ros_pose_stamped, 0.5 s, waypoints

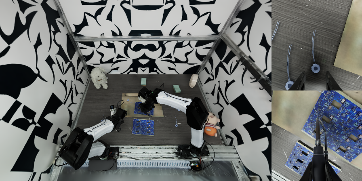R 278 21 91, 4 25 -97, 42 -88 -21, 23. L 240 240 31, 52 16 -84, 31 -95 1, 33. Camera -131 93 900, 60 -2 -80, -3 -100 0
right_pose: {position: {x: 0.2777, y: 0.0209, z: 0.0909}, orientation: {x: -0.969, y: -0.213, z: -0.049, w: 0.119}}
right_gripper: {position: 0.0226}
left_pose: {position: {x: 0.2396, y: 0.2402, z: 0.0307}, orientation: {x: -0.947, y: -0.153, z: -0.279, w: 0.042}}
left_gripper: {position: 0.0328}

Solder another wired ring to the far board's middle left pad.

right_pose: {position: {x: 0.2780, y: 0.0211, z: 0.0912}, orientation: {x: -0.969, y: -0.213, z: -0.047, w: 0.119}}
right_gripper: {position: 0.0000}
left_pose: {position: {x: 0.2460, y: 0.2419, z: 0.0273}, orientation: {x: -0.941, y: -0.162, z: -0.294, w: 0.052}}
left_gripper: {position: 0.0337}
